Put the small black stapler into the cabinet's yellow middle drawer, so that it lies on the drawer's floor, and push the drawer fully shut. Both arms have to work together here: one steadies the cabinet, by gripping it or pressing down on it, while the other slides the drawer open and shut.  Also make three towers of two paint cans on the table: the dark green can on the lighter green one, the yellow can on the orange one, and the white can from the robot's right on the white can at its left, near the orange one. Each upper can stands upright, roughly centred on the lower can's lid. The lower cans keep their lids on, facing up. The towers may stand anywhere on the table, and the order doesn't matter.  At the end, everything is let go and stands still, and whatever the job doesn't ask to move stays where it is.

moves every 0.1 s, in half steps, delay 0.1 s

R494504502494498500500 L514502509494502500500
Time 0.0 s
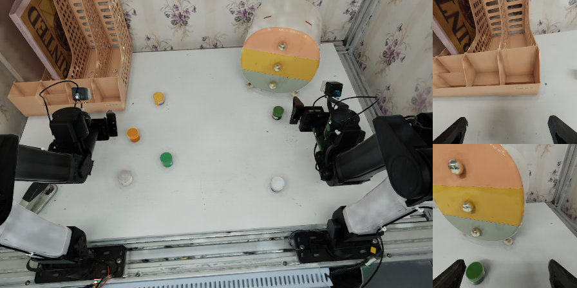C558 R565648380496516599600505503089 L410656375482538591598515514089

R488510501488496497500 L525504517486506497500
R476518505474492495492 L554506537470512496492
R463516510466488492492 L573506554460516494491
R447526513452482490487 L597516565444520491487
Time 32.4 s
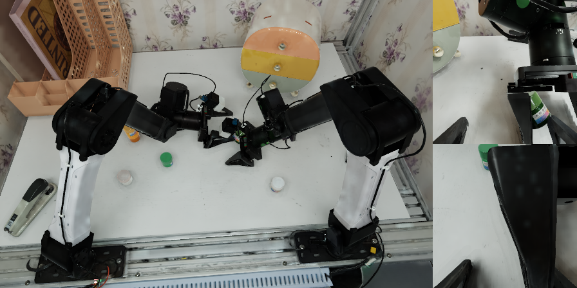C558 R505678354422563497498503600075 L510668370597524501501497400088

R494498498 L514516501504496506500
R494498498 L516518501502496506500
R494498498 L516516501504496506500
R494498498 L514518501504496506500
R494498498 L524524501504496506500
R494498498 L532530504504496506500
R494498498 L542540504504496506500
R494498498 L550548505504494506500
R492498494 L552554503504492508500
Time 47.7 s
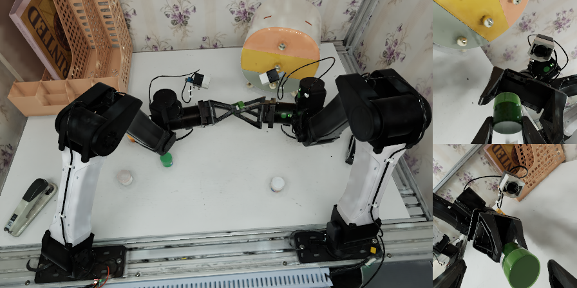C558 R513650372402509518520563575088 L511652373598498520509414450030

R501480514445522515500 L494488494595504519490
R501478512447522515500 L494492496593502519490
R501474512451522516500 L494494496587502520490
R501468512455522516500 L492496498583502520490
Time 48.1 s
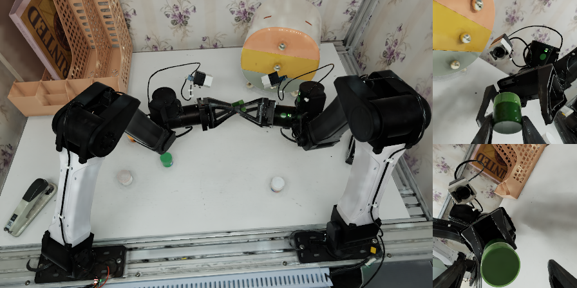C558 R513652372404511524521587545088 L511649372598497518514450415030

R501466512461520514500 L494496498577502518490
R501466512463520512500 L494498498571502518490
R501468512469518510483 L492504500561502515490
R501474510471516511483 L492504500551502515490
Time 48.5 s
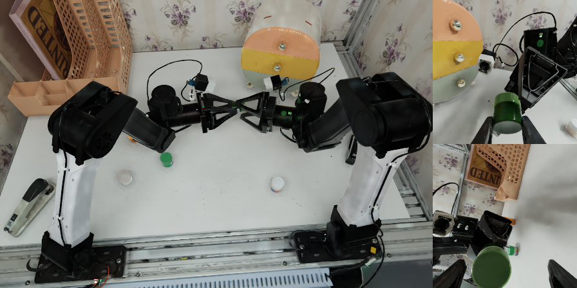C558 R513651372405512529519596523084 L511648372599498517516486402030

R501478510480512507482 L494504500539502512490
R502480508486510505490 L494504500528502509490
R500478508494508504495 L494504502518502507490
R500476508500508502500 L494504500510502506490
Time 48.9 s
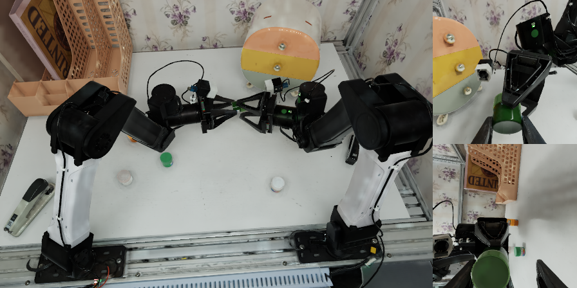C558 R513651373406513532517598509062 L511648372599499516517506402030

R500476508504506502500 L494504502504502504490
R500476506506506502500 L494504500
R500480506506504502500 L494504502
R500486504 L494504502
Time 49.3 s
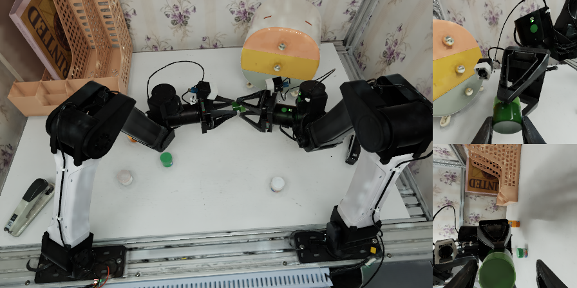C558 R513649373407513533516598507062 L511648372599499516516509402030

R500492502 L496502500
R500492502
R500494500
R500496500
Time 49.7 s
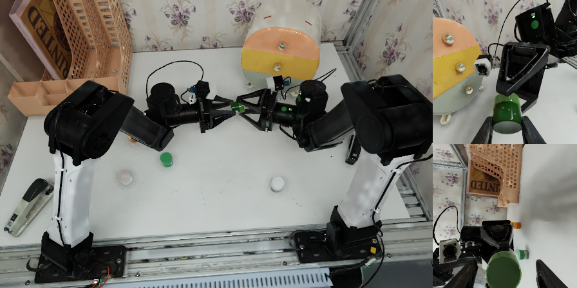C558 R513648374407512534516598508062 L510648372599500516516509402030

hold
hold
hold
hold
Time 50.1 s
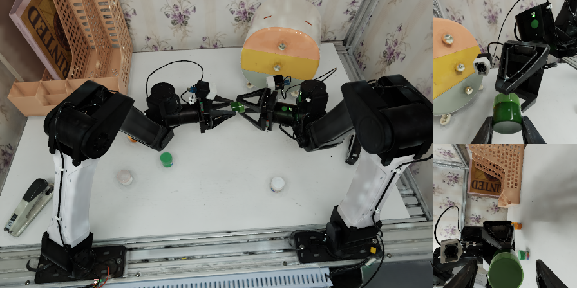C558 R513648374407512535516598509062 L510648372599500515515509402030

R500502500500500500495
R500500500500500500495
R500500500500500500493
R500502498500500500493
R500502500500500500493
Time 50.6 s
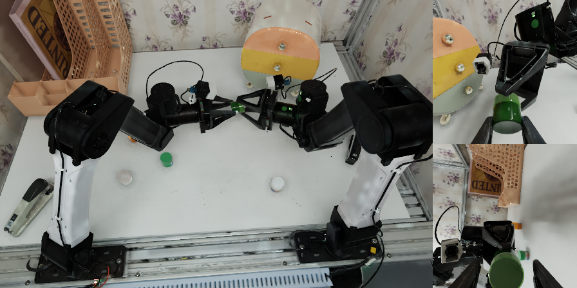C558 R513648374407512535516598510054 L510648372599500515515509402030

R500502500500500500493
R500500500500500500493
R500500500500500500493
R500502500500500500493
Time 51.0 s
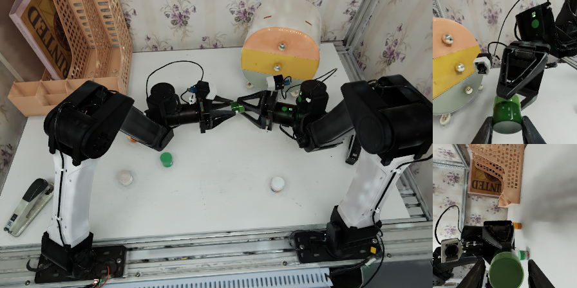C558 R513648374407512535516598510044 L510648372599500515515509402030

R500502500500500500493
R500502500498500500493
R500502500498500500493
R500502500498500500493
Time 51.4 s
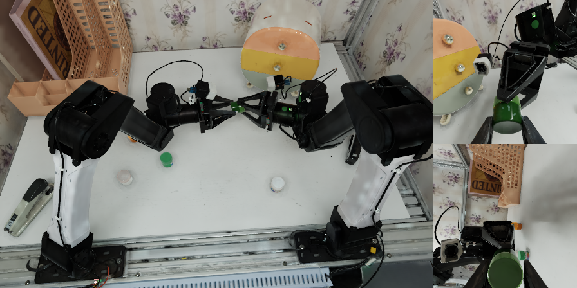C558 R513648374407512535516598510035 L510648372599500515515509402030

R500500500498500500495
R500502500498500500495
R500502500498500500506
hold
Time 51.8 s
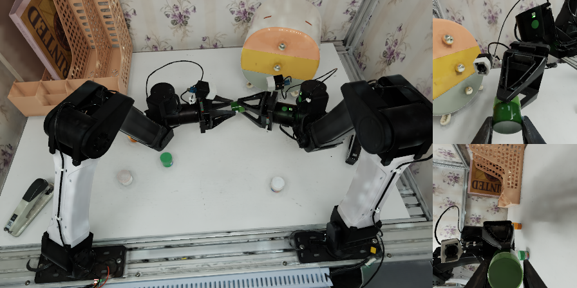C558 R513648374407512535516598510035 L510648372599500515515509402030

hold
hold
L500500500500500502515
L500500500500500500515
L500500500500500500513
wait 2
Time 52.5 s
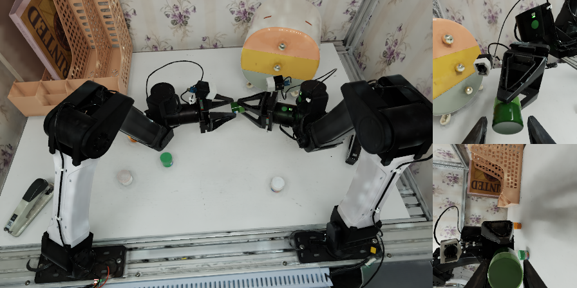C558 R513648374407512535516598509035 L510648372599500515515509402043

hold
L484500499498496502500
L468500496496494504500
R490500494506494490500 L425496508494484506500
R483500485513490483500 L393490525494474510500
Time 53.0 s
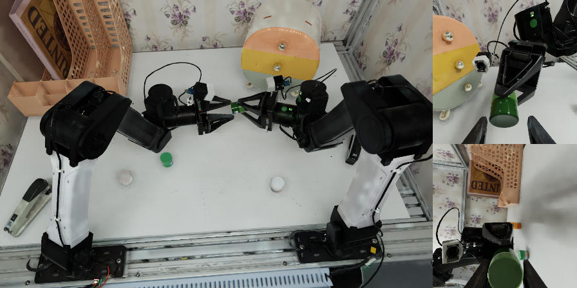C558 R513648373407512535516598508035 L508649370599502517517507402043

R469500476519484473500 L367484555491466512500
R461500472528480465500 L362480577489462513500
R454508464532476452500 L363484587485462515500
R450520457537472442500 L365494587479464517500
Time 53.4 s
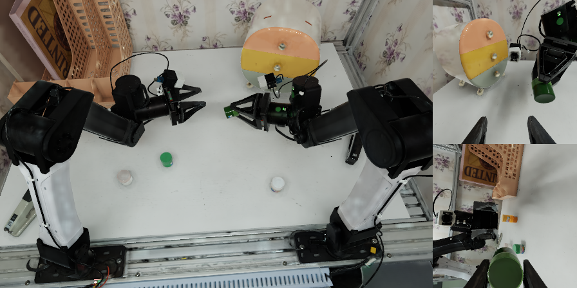C558 R508647369406521527526595519035 L486643380593507535535506407043

R448528449537470434500 L369496590479466517500
R451536447538468430500 L371492592479466517500
R455542446538468426500 L390496575481470515500
R459544446540468424500 L411500560483476511500
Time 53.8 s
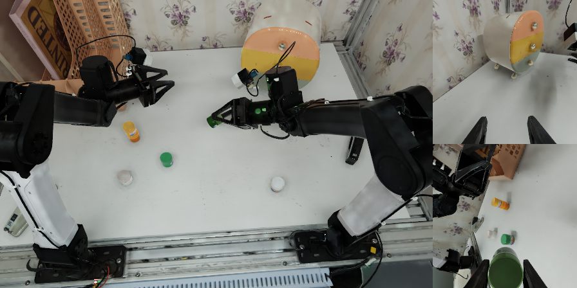C558 R496647361411542517545578543035 L463640394583516553553502416043

R463540448540470424500 L438504541486482509500
R466534450542470426500 L452502534490488507500
R468530456544470426500 L471500523494492506500
R470532460544470426500 L483500515498496504500
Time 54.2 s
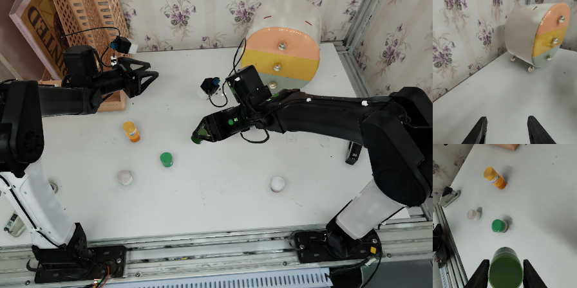C558 R485649351426566512555549567035 L453640401577523560562499421043

R466540464542472424500 L494500510
R466550466538474422500 L496498510
R459554482529482435500 L497496510
R456552498522490451500 L497494510
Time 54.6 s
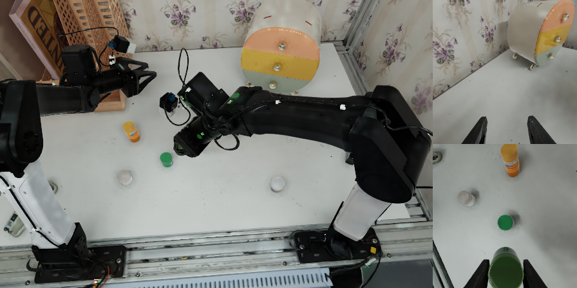C558 R473651343447583516551516585035 L452641401576525560562498422043

R471546511514498467500 L497496510
R485538517507502478500 L498498508
R499524516505504486500 L498504504
R501516512503502490500 L498506502
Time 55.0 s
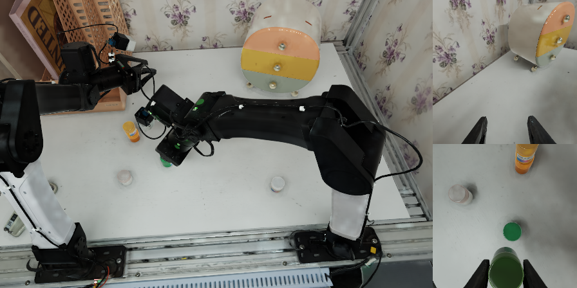C558 R466656342458588520548503588035 L452639402576524560562500422043

R503512510502502492500 L498508500
R504512508500502492500 L498508500
R504514508500502492500 L500508500
R504516506500502494500 L500508500
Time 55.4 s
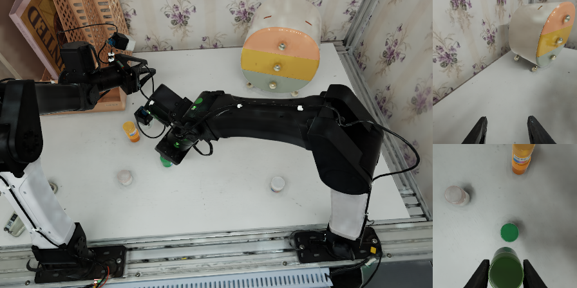C558 R466656342459589521549502587035 L452639402576524561562500422043

R504514504 L500508500
R504510502 L500506500
R504506502 L500506500
R502504500
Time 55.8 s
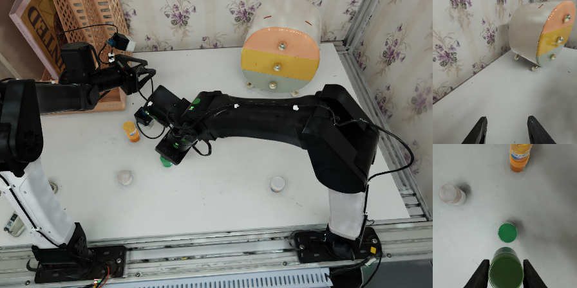C558 R466657343461589521549501587035 L452639402576525560563499422043

hold
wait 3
R490506507
R479512515
R467522522
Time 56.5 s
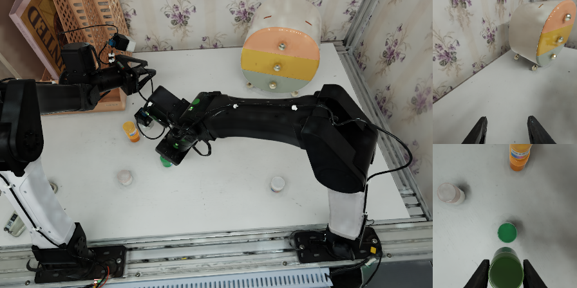C558 R466658343461590521549500587035 L452640402576525560563499422043

R461526526
R471522521
R479516515
R485506511502500506500
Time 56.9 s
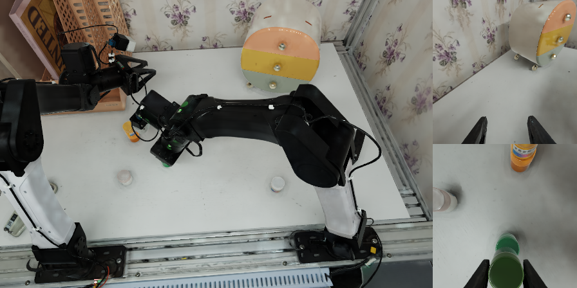C558 R462665346464591520549500587035 L452640402576525560563499422043

R487506511502500506500
R492506510
R494504508
R496504506
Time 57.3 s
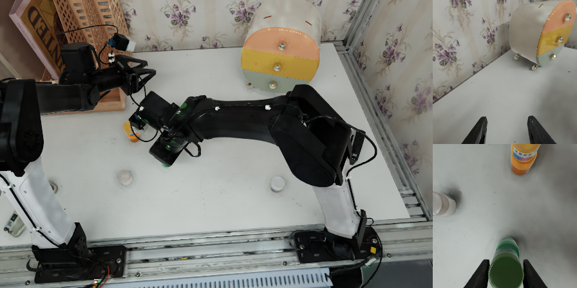C558 R461665346462590521549500587035 L452640402576525560563499422043

R498504506
R498502506
R498502504
R500504502
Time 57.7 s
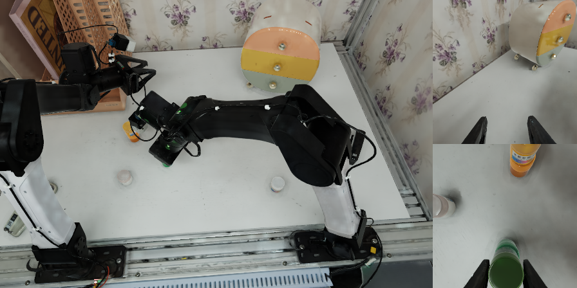C558 R461665347462590521549500587035 L452640402576525560563499422043

hold
hold
hold
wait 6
R502502498500500500520
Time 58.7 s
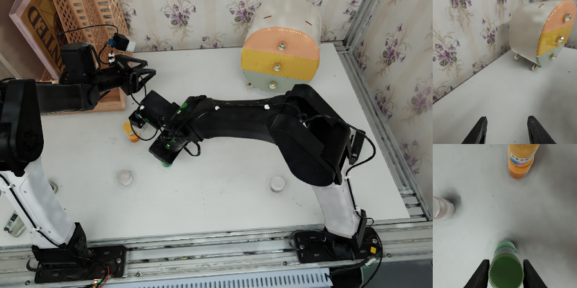C558 R461665347461590522549500587035 L452640402576525560563499422043

R502502498500500500520
R502500498500500500513
R496494502
R496492502
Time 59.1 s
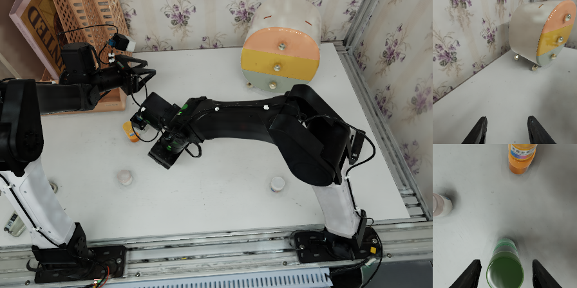C558 R461667347462590521549500587054 L452640402576525560563499422043

R496492502
R498478502
R500464500
R506424498
R510382497
R539354516506512506500
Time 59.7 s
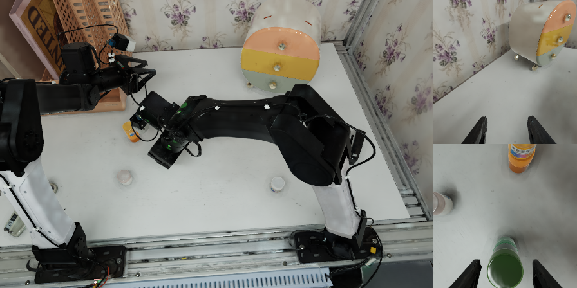C558 R462666347463591520549500587055 L452640402576525560563499422043

R572338534510522508500
R609356554514536507500
R627378568514546507500
R636402575516552505500 L524502497500496500500
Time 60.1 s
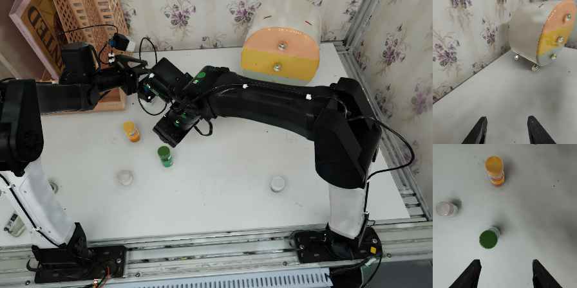C558 R470644354461588528558499582055 L452640402576525560563499422043

R640420573514552501500 L546502494500490498500
R639424571514554501500 L575502492502482498500
R637420571516552503500 L599494491504478496500
R637416569516552505500 L618482494510470497500
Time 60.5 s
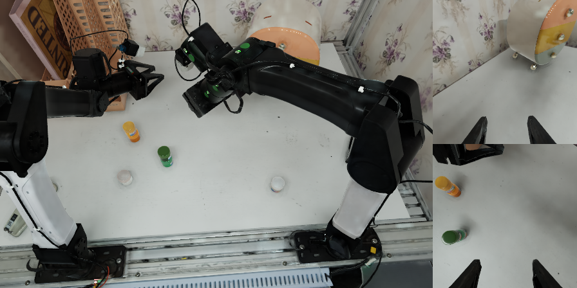C558 R491633367469585543577496563055 L459644400574527562565498424043

R639412569518552505500 L628470498514460495500
R637410571518554505500 L636466501516454493500
R633402571520552507500 L636468503516448491500
R631394571522552507500 L628478508515444489500
